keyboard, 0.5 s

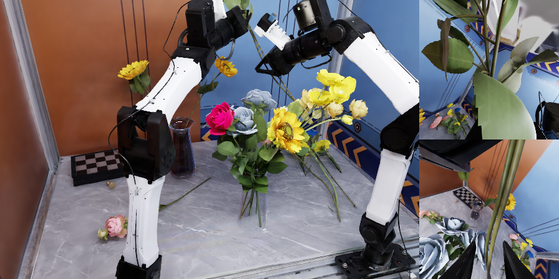R 151 264 923, -62 48 62, 55 -30 78, 45. L 99 139 950, 64 -29 71, 54 -48 -69, 2. Camera 721, 0 48 88, 100 0 0

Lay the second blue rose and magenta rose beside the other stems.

R> d2 w2 x45 L> a1 x2
